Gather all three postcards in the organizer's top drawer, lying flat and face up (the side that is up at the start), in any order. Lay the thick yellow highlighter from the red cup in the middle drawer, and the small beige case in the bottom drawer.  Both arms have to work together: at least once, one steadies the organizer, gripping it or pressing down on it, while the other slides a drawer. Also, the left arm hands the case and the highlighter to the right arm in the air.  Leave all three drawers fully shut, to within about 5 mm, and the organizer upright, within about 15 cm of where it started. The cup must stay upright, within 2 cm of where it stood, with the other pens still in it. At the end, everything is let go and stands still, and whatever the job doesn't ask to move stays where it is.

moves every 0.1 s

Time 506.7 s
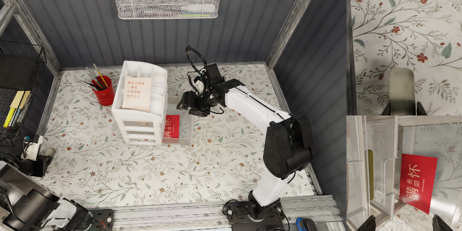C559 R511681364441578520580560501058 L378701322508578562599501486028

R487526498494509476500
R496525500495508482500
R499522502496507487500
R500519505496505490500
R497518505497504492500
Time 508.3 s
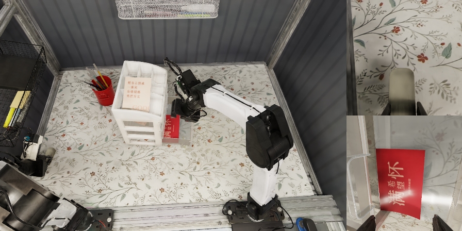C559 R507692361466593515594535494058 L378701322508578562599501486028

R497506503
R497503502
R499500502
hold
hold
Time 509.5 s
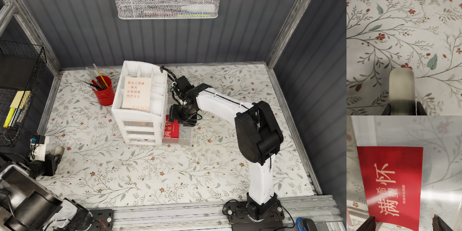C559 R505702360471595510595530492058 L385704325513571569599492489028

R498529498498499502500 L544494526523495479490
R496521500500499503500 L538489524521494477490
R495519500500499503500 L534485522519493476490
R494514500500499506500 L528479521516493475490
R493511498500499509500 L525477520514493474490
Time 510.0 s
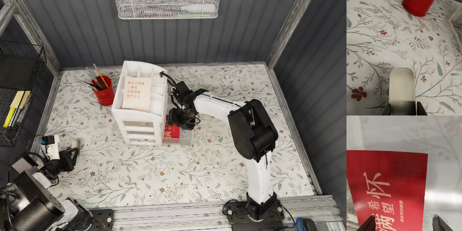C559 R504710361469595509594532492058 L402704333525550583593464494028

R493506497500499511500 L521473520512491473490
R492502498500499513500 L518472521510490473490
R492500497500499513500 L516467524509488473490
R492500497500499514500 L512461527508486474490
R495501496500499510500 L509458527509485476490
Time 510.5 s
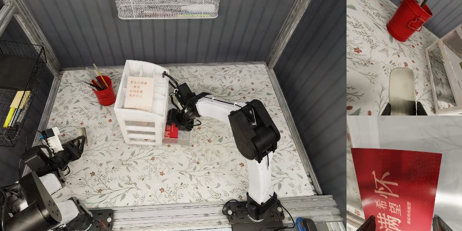C559 R500710361457590510590544493058 L410694342529533590578437498028

R498502496499500507500 L506455526510483479490
R500503496499500504500 L503460521510484483490
R501499495499500503500 L505459517511486484490
R501496495 L505457514513486485490
R502494495 L507457512513488486490
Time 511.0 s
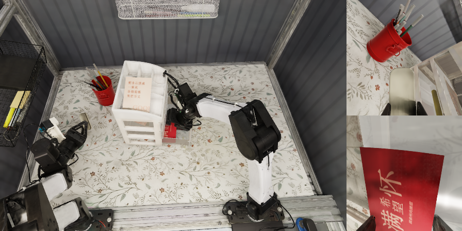C559 R498710361453588510587548494058 L415681350524520595564423500028

R502491495499500502492 L509454508515489485490
R502487496499500503492 L510453506516490484490
R501484496499500504495 L510455504515491485490
R498480497500500506493 L511455499516492484490
R497477497500500508493 L512453496516492483490
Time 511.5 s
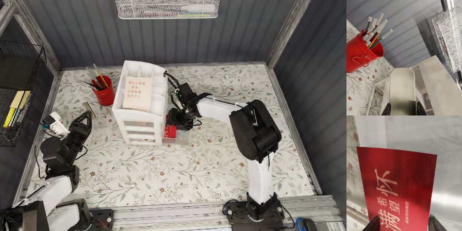C559 R499710361454588510588547493048 L423667353520503598550414492028

R496476497500499508500 L510457495515493485490
R497477497500499510490 L511458491515495483490
R497477497501499511491 L511459489515495481490
R497477498502499511495 L509464489513496483490
R497479499503499513490 L510463485513498482490
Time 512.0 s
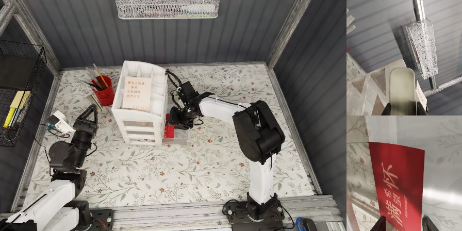C559 R498706360448585508585553492034 L434652350519483597531408477028

R497482500503499515490 L510463482513499480490
R498484500503499514495 L508470484511499483490
R497485502503499511494 L511471481511501480490
R494485503504499510494 L511472479510502478490
R493487502504498509492 L516471474509505475490
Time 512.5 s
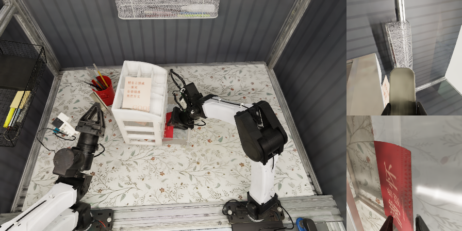C559 R497706360441580508580560491020 L443641344520468593508406466028

R494491501503498508495 L516472472508507474490
R497491500502498508490 L515477473505508473490
R500490500502499509492 L516482475503509474490
R502491499502499510487 L519487476500512475490
R502490499502499511492 L521488477499513476490
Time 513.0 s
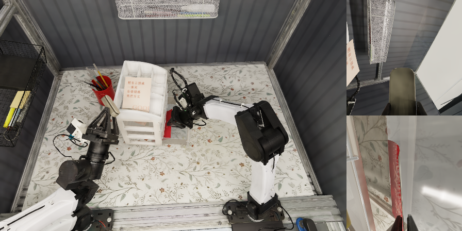C559 R495704360435575507575566494004 L454634335525458587478410463028

R504493499501500507500 L524491479497514479490
R507497498500502504500 L528493481496515481490
R506497498 L520495487496510485490
R511495498 L522495489496510488490
R517493497 L524496489496510490490
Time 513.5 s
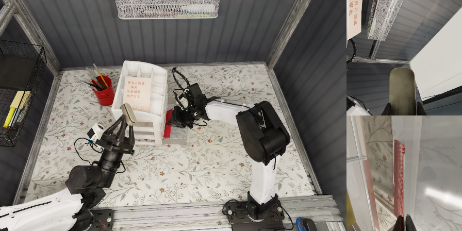C559 R496703361431572508572569495001 L469635328537460584455413478028

R522491496 L531497487496513491490
R526490496500501502500 L534500487496513492490
R527488494 L535502487495513493490
R526487492502499503500 L536501487495514493490
R518487491502498503500 L523496490497510493490
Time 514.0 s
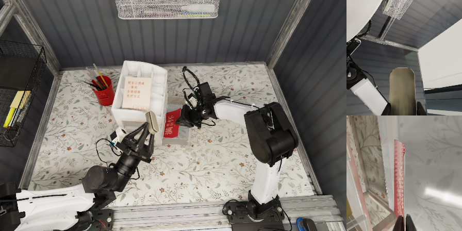C559 R505703361432573510572569490001 L486639323551466579450413495028

R522484490503498504500 L524497490497510493490
R527482491504498505500 L529499488497512494490
R528482491504498505500 L530499488497512495490
R527474492506499506500 L518496491499509495490
R522470491507499506500 L505492494500505495490
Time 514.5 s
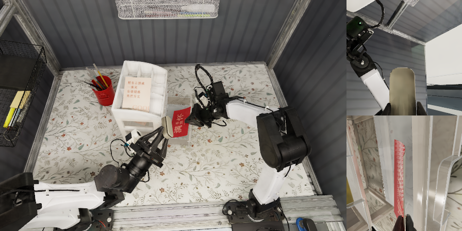C559 R515699361431571514570570490001 L495641321559469574449414505028

R519468489507500506500 L500492496501503495490
R513472491506499506500 L499492497501502496490
R510476491505499505500 L499492497502501496490
R508480491504499505500 L499492497502501496490
R507482490503499505500 L499493497502501497490
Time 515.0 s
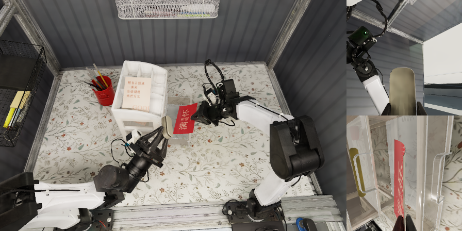C559 R520691361429568519568573491001 L495640321559467573447416506028

R506481491504499505500 L500496498
R505482492504499505500 L501498498
R505484492504499505500
R505484492503499504500
R505484493503499504500
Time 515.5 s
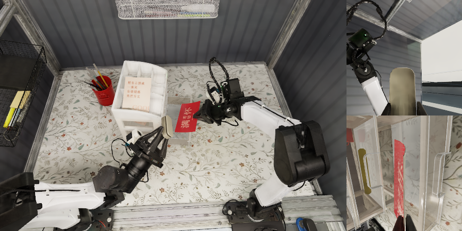C559 R522687360428566522566574491001 L495639320560465572445417505028

R503485493503499504500
R502487494503499504500
R501489494503498504500
R501490494503498504500
R501491494502498504500
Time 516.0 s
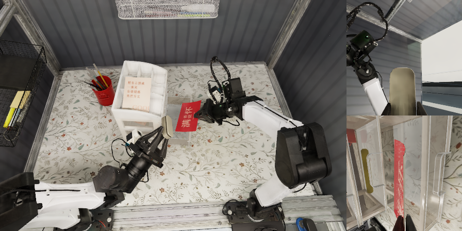C559 R523686360428565523565575491001 L495639320560465572445417505028

R501491494502498503500
R500492495502498503500
R499495496502499502500
R499499497
hold
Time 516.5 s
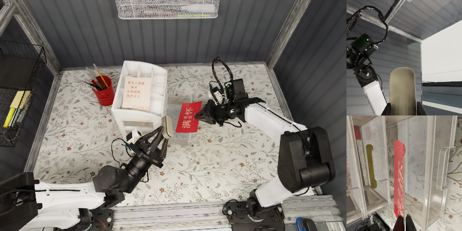C559 R523684358426563522563577493001 L495639320560465572445417505028

R500499503
R500499503
R500499503
R500499503
hold
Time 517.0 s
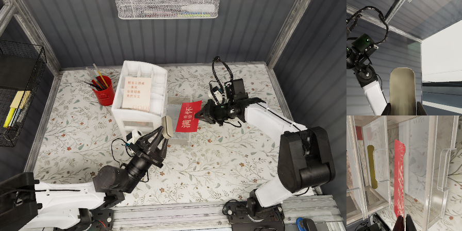C559 R523684358426563523563577494001 L495639320560465572445417505028

hold
hold
hold
R500484502504498501500
R499467503508496502500
R498447505513493504500
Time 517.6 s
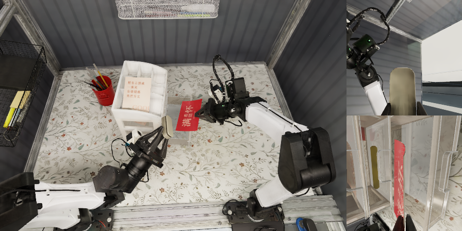C559 R523680359425561524563578498001 L495639320560465572445417505028

R496431506517491506500
R496428503518490506500
R495431500516490506500
R493435498514490506500
R492436498514489506500
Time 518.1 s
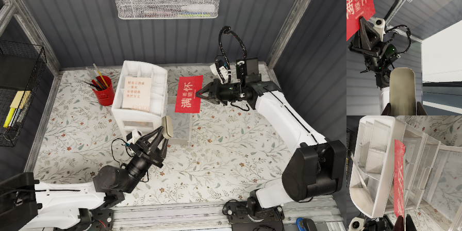C559 R521655364418549530556580522001 L496639320560465572445416505028

R479441497512489508500
R467447497509490509500
R459464497504491509500
R452475498501492510500
R452490503499496508500
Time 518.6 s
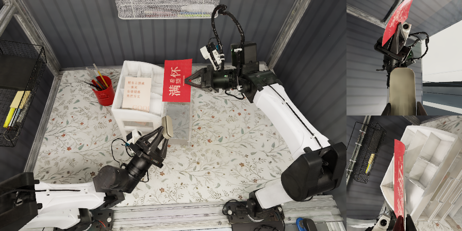C559 R508635362410535525542581540001 L496639320560465572445416505028

R452499507498499506500
R462502508498501503500
R463505511498503502500
R462507512499504502500
R455506512499503502500
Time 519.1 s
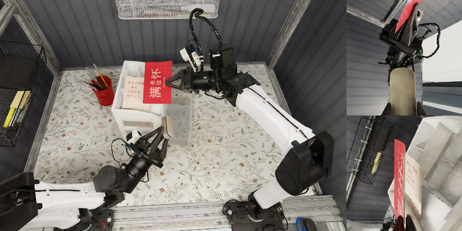C559 R492636361407532520537583540001 L496639320560465572445416505028

R453509511500503502500
R454510512500504502500
R464507512501505502500
R474509511502505502500
R482511511502505503500
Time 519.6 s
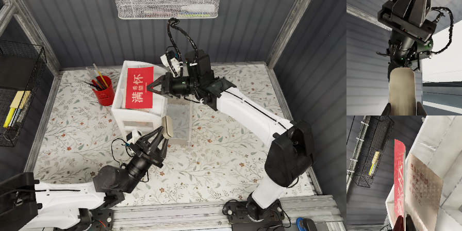C559 R478641361407531520536584540001 L496639320560465572445416505028

R486516509502504502500
R487525506500503501500
R489523505499503500500
R492516505499503500500
R493507505498506493514
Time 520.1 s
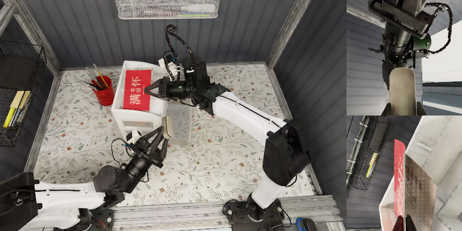C559 R476646362407530522536584541002 L496639320560465572445416505028

R493503503498510487512
R493502501497512481521
R494503500497514477512
R499512502495515474511
R502522504494516471505
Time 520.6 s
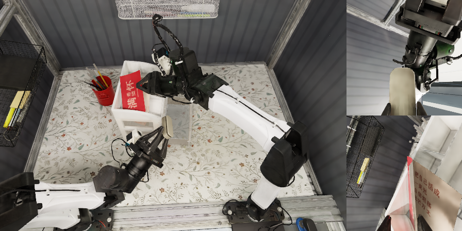C559 R472639361416544532554576537027 L496639320560465572445416505028

R514530504493513476500
R525531502494509482500
R533522495493507490500
R535507487493506496500
R530493473489505502517
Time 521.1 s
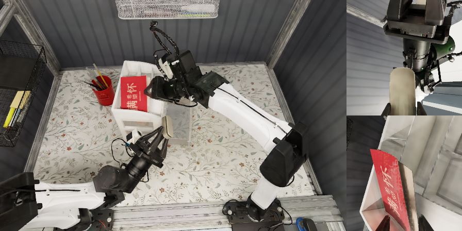C559 R481646359427559534568568526032 L496639320560465572445416505028

R521485461484503506517
R511490465484502506509
R516497468483502505511
R524502469482503504511
R532500466482503503506
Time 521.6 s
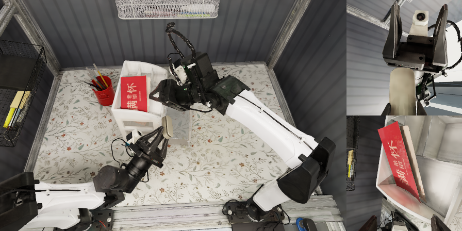C559 R488641347423558527563576514054 L496639320560465572445416505028

R526496475486503503500
R524493473488502504500
R521498471487501503500
R523502470486501502500
R521499472488501502500
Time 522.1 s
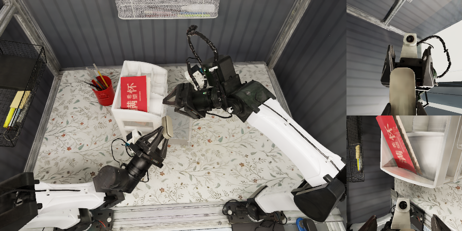C559 R498636338420556522559581504055 L496639320560465572445416505028

R515501479490501502500
R508505480490499501500
R503508482490498501500
R501509483490498500500
R500508484491498500500
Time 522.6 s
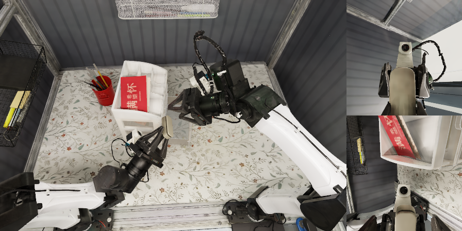C559 R501636332419556517556583499055 L496639320560465572445416505028

R500505485493498501500
R501505485493499501500
R501505485493498501500
R500504486494498500500
R499504489494499500500
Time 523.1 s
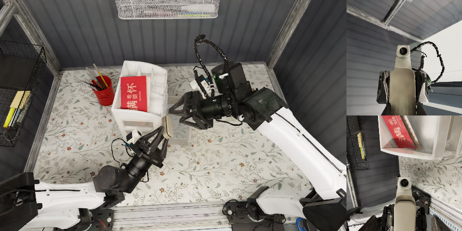C559 R501636329417554513554584497055 L496639320560465572445416505028

R500505491495499499500
R500505492495500499500
R500505493496500499500
R500505494496500499500
R499505494497500499500
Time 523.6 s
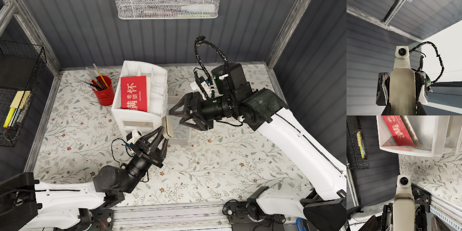C559 R501636328417555512554584495055 L496639320560465572445416505028

R499504495497500499500
R500503496
hold
hold
hold
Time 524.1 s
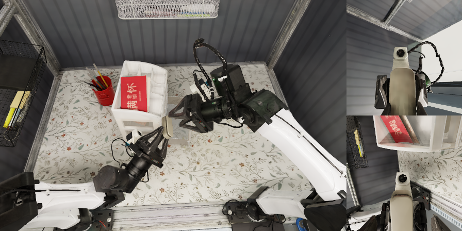C559 R501637326417555510555583493055 L496639320560465572445416505028

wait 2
R491504500
R482508500
R477511502
R476511509
R483508514502503501500
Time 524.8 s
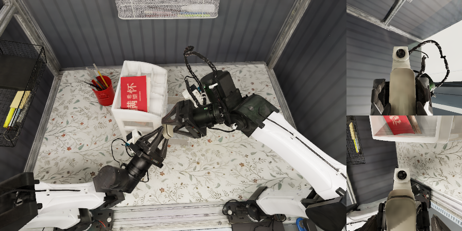C559 R496640323418556507556583493055 L496639320560465572445416505028

R489504515502503501500
R494501513503503501460
R495500511503502501460
R496500510503502500464
R496501509502502500474
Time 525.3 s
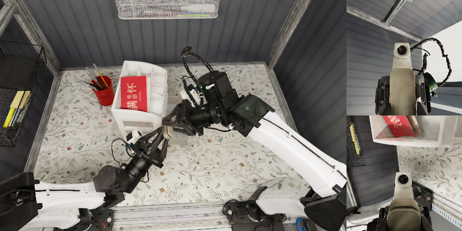C559 R494641324417556508555583493027 L496639320560466572446416505028

R497501509502502500474
R496501508502502500474
R497500507 L500499500500500499529
R498500507 L500499499500501499529
R499500505 L501498498501502499524
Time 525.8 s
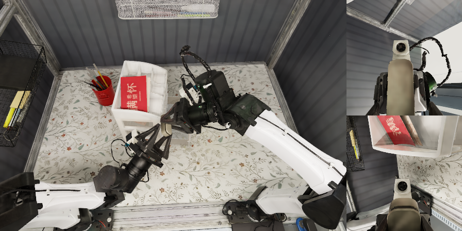C559 R493642327418556511556583493027 L495639321559466573445416505054

R501497498 L501499498
R502495495
R502496494
R502496494
R509503501500499498490 L490507491500499502500
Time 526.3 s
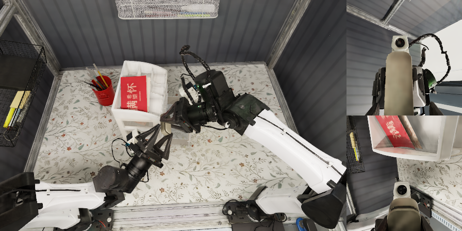C559 R493642328418556512556583493027 L496639320560465572445417505055

R516510508500500494490 L480512482501499504500
R517523515501501490490 L479508488503497508507
R516533521501502487490 L484501502506494511507
R512541524502502485490 L493498514507493515500
R510537520501502486490 L500506514505495516500
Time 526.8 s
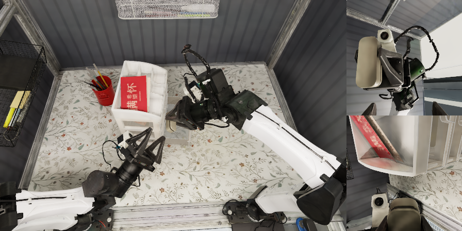C559 R497649334424563515563577494027 L490638317560464571450413499061

R512538520501502486490 L503502512505497517509
R514541521501502485490 L503498510506498518509
R516548525501503483490 L501495512507498519505
R514542520500502485490 L502498509505499516500
R513542520500502485490 L503503508504500518510
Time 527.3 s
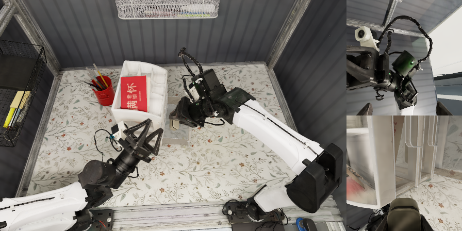C559 R501661342434573519573568493027 L489634321563468571464407491072

R513542523501503485490 L503506508503500520510
R513547527501503483490 L500503509504500521505
R511539522501503486490 L500502506503500516500
R511538523502503486490 L500507505502500518509
R512537525503503486490 L500512506501500520509
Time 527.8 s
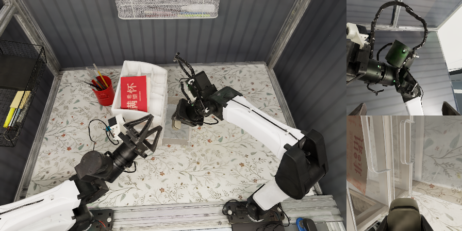C559 R503672348446581521582557491027 L489634323568476569479403488083

R513543530503503485490 L496510508501500521506
R512536524502503487490 L496507506501500516500
R511536522501502488490 L494511506500500518508
R510537520501500488490 L492517507499500520508
R510540520500500488490 L489516508499499521505
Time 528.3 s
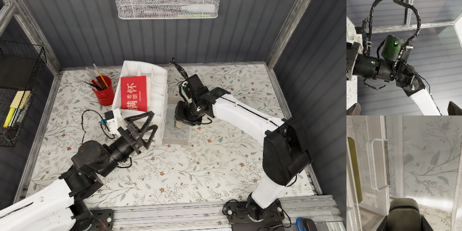C559 R506687356459588523589544490027 L487636327571492569500401488096

R506545516497499488490 L483518508498498522500
R500545511496498489490 L478522508497497525500
R498535509497498492490 L480521507497497521500
R497531507497498493490 L473523506496496521500
R496527505498498494490 L467526505495495522500
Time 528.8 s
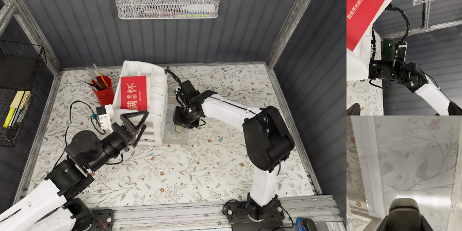C559 R506702359468593518593535488027 L479642330568510572523403492096

R495524504498498495490 L465522505496494520500
R496524502498498495490 L462517500497492518500
R498522501498498495490 L460517497497492517500
R498521502498498495490 L454517496498490517500
R499516502499499495490 L466513497498492513500
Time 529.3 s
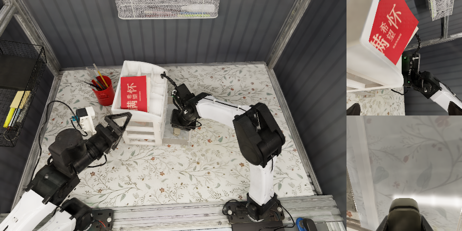C559 R505708359470594516594532489027 L463646331556523580540408498096

R500512501499499496490 L466511494499492512500
R501509500499499496490 L463512494499491512500
R501508500499499497490 L465509494499491511500
R502508500499499497515 L477507496499494508500
R502508500499499497515 L491508497498498506500
